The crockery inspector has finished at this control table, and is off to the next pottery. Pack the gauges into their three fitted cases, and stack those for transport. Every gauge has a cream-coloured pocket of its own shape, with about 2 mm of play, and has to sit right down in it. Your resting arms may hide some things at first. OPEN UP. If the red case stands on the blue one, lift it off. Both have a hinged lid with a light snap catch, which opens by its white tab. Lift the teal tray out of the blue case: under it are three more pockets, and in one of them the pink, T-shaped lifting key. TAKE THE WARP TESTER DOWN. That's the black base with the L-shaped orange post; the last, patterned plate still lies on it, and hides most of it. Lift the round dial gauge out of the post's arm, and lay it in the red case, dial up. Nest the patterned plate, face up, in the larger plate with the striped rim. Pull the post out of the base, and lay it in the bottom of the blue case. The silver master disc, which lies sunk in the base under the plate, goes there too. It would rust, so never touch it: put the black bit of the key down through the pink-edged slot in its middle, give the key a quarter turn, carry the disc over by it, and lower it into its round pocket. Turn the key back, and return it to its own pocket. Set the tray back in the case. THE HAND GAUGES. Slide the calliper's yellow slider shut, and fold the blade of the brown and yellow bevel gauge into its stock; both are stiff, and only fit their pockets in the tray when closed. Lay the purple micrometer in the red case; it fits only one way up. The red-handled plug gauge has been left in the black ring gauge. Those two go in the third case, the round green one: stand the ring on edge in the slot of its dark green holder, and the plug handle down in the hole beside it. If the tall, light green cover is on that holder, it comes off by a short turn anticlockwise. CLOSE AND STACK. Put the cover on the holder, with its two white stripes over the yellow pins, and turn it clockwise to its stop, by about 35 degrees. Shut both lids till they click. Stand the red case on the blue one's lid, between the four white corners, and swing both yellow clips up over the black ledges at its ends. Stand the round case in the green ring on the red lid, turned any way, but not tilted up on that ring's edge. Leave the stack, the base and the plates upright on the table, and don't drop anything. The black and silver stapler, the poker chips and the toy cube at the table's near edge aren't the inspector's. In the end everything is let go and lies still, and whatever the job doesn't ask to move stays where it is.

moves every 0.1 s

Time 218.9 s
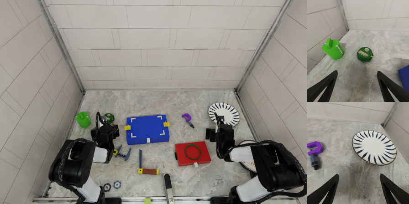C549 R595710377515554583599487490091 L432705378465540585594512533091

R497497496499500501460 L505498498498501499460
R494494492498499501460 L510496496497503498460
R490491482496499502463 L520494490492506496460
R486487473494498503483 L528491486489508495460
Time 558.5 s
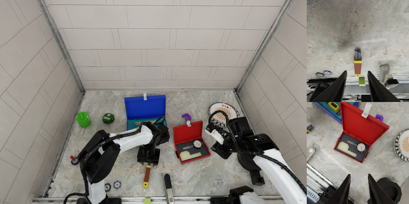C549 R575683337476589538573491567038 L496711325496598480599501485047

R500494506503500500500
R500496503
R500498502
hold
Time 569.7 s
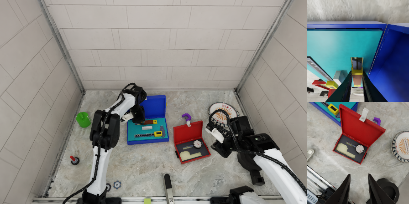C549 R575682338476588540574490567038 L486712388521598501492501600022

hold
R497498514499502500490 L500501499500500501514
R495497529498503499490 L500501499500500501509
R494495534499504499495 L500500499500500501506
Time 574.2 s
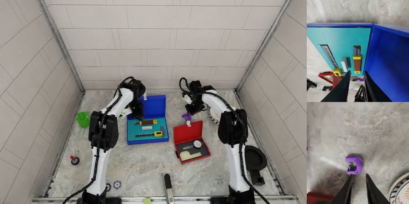C549 R561711405491598518587500549029 L485700388521598502491500600031

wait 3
R499505502501499501500
R498508503
R498511504
R498511503
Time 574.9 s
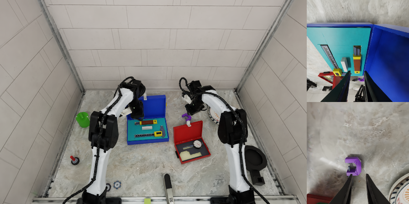C549 R561712406491598518587499549029 L485700388521598502491500600031

R498512502
R499512500500498500500
R499513500
R499515499
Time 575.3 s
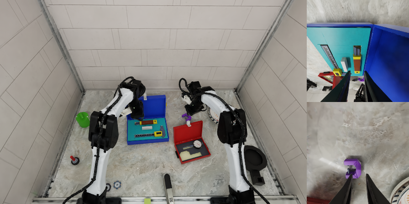C549 R561714407490598519587499549029 L485700388521598502491500600031

R499514498
R499511498
R499508498
R499507498
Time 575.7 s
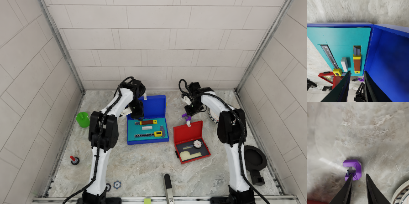C549 R561715407490598519587499549029 L485700388521598502491500600031

R499507498
R499507498
R499505498
R499502500
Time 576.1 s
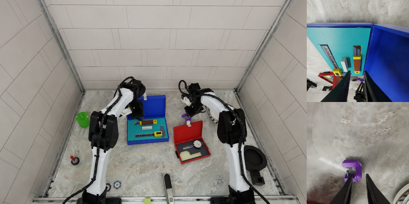C549 R561717406491598518587499550029 L485700388521598502491500600031

hold
hold
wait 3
R499502501
R498505502
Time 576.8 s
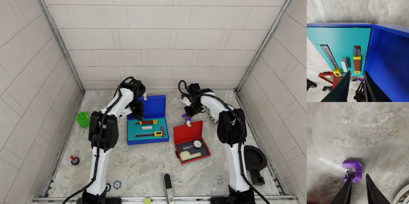C549 R561717406491598518586499550029 L485700388521598502491500600031

R498505502
R498507502
R499507502500499501500
R499505502
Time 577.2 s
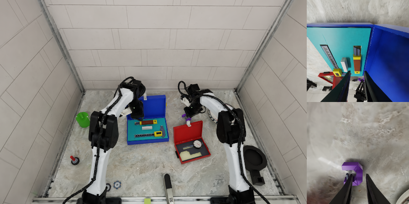C549 R561719407490598518586499551029 L485700388521598502491500600031

R500505501
R500504500
R500503500
R500503500
R500503500
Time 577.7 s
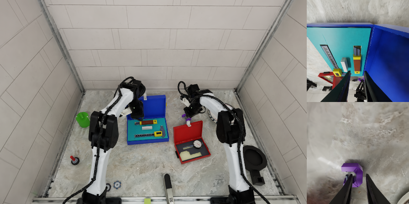C549 R560720407490598518586499551029 L485700388521598502491500600031

R500502500
hold
hold
hold
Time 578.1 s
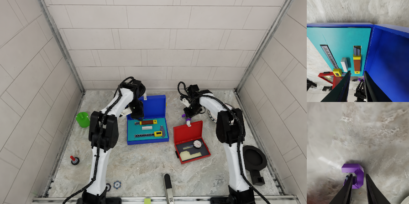C549 R560720407490598517586500552029 L485700388521598502491500600031

hold
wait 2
R500499500500501500480
R500499500500500500480
R500499500500500500490
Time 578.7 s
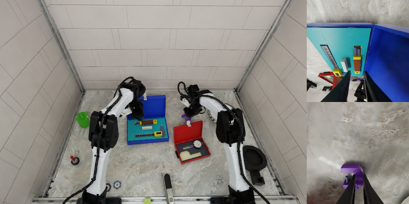C549 R560720407489598517586500552015 L485700388521598502491500600031

R501499500500500500494
R501499500500501500494
R500499500500501500494
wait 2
R502491498499500499490
R502484495498500499490
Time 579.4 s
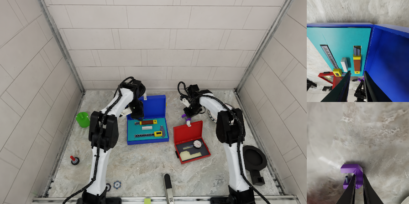C549 R560720406489598517586500552015 L485700388521598502491500600031

R502477496
R501473497
R498479506502503498490
R495487514504506497490
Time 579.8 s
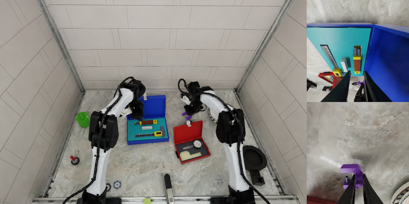C549 R560715406490598516586501551015 L485700388521598502491500600031

R493494519504508495490
R490503518503508494490
R491489505500509497490
R494469493499510501490
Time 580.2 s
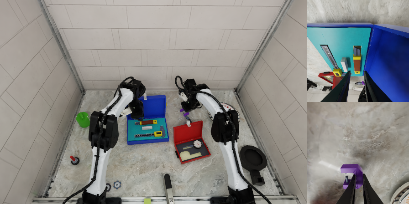C549 R557713412493598520589497545015 L485700388521598502491500600031

R502449486500509504490
R506439484501507506490
R509430478502504507490
R509422475504502508490
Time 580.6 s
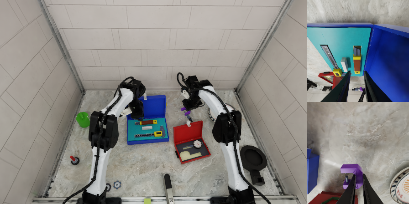C549 R558703408491598518592501540015 L485700388521598502491500600031

R512422470504500508490
R512430464501498507490
R512445456498493505490
R512455451496489503490
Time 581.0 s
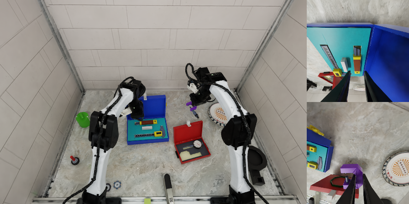C549 R562684399485597520591506541015 L485700388521598502491500600031

R512467447496483501490
R512471447497479499490
R508479460499482499490
R505487464499480498490
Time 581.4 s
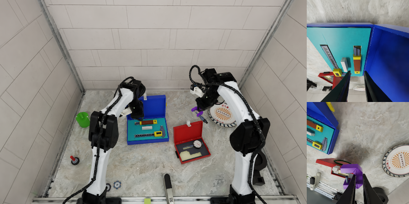C549 R565678386484598512584507554015 L485700388521598502491500600031

R503497463499477497490
R501505459497474496490
R500507460498473496490
R495508465500472496490
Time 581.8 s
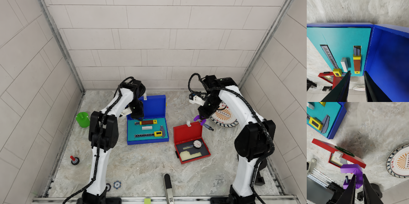C549 R567682376486599502573509568015 L485700388521598502491500600031

R492511467501471496490
R490512470501471496490
R489513472502472496490
R486511473503472498490
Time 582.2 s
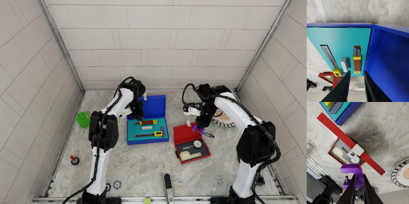C549 R563689365489599494549511586015 L485700388521598502491500600031

R484510473503471499490
R480505474504471502490
R477501475505471504490
R474496476507473507490
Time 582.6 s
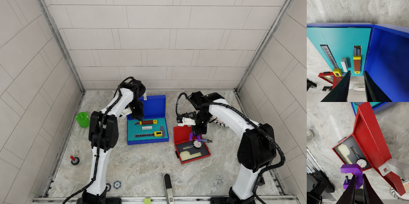C549 R557693358491599491527511596015 L485700388521598502491500600031

R471492477508474510490
R473494480511474512490
R475498484513474513490
R481512486513473511490
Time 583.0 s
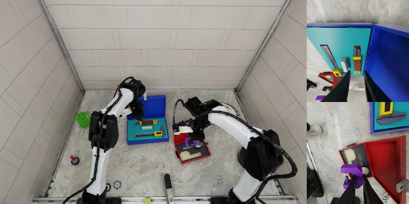C549 R550695351483599497499503600015 L485700388521598502491500600031

R483523490513472508490
R484530491509477506490
R485528493506482505490
R486522496504487505490
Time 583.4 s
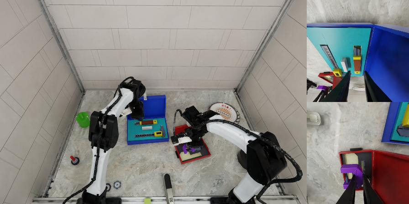C549 R547704347481598498479498598015 L485700388521598502491500600031

R488519496502491504490
R490516495500493503490
R495515491498496501490
R499513489497498500490
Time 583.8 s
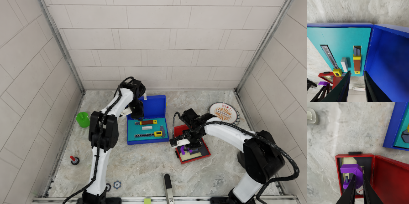C549 R545708347479598499474496597015 L485700388521598502491500600031

R501512488496499499490
R501509489496500499490
R500510490496499499490
R501511490496499500490
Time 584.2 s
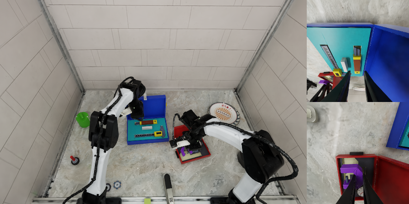C549 R546710346480598498474497597015 L485700388521598502491500600031

R501513489496499499490
R501513489496499500504
R500509491497499500490
R500506492497499500495
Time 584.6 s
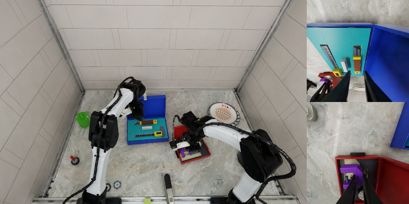C549 R546713345480598497474498597015 L485700388521598502491500600031

R499504492498499500495
R500504492498499500495
R500504492
R500504492
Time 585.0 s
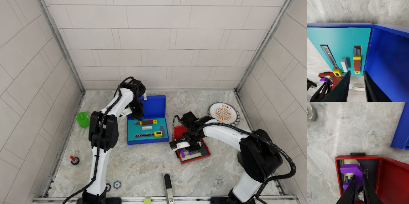C549 R546713345480598496474498597015 L485700388521598502491500600031

R500503493
R499501495
R499501497
hold
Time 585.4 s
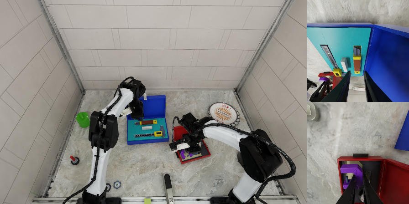C549 R546714344480598495473500596015 L485700388521598502491500600031

hold
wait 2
R500502501500502501490
R498505501
R499507500
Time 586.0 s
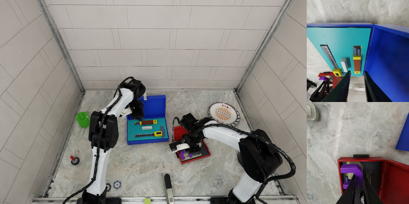C549 R546714343480598495474500596015 L485700388521598502491500600031

R500508500500502500504
R500507499
R499505500499502500490
R499503501
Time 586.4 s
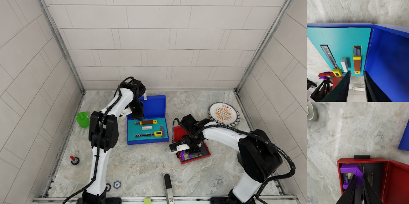C549 R546716343479598495475500597015 L485700388521598502491500600031

R499502501500501500504
R500502501
R500502501500501500490
hold
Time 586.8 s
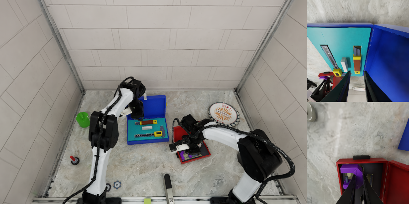C549 R545716343479598495475500597015 L485700388521598502491500600031

R500501500499500500504
R501501501
R501500502500500500490
R501499502
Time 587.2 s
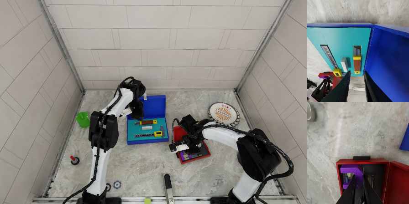C549 R545717343479598494476501597015 L485700388521598502491500600031

R501498502500500500504
R501498502
R501498502501500500490
R501498502
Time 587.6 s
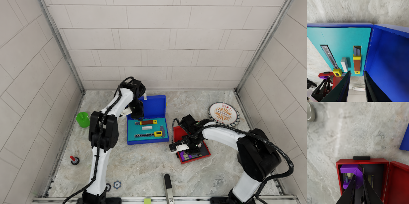C549 R545717343479598494476501597015 L485700388521598502491500600031

R501498502500500500504
R501498502
R500498501501499500490
R500498501
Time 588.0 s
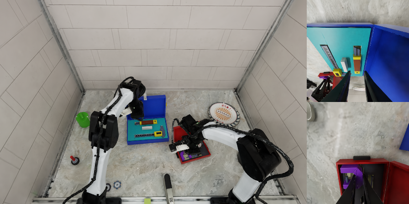C549 R545717343479598494476501597015 L485700388521598502491500600031

R500498501500500500504
R500498501
R500498501500500500490
R499498502
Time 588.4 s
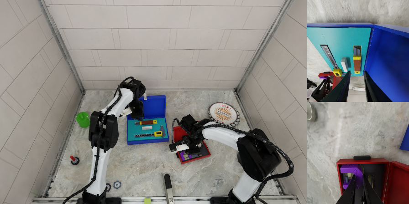C549 R545717343480598494475501597015 L485700388521598502491500600031

R499499502501500500504
hold
R500500500500500500490
hold
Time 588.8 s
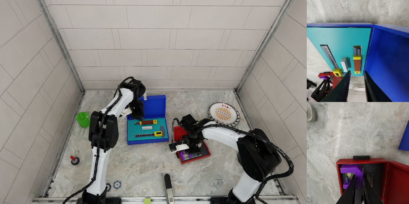C549 R545716343479598494475501597015 L485700388521598502491500600031

R501501501501500500504
R502501502
R501504502501500500490
R500506503
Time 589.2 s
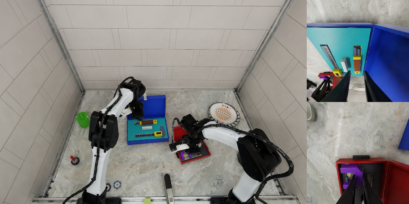C549 R545716343479598494476500597015 L485700388521598502491500600031

R500508502501500500504
R501510500
R502509499500500499490
R503509498
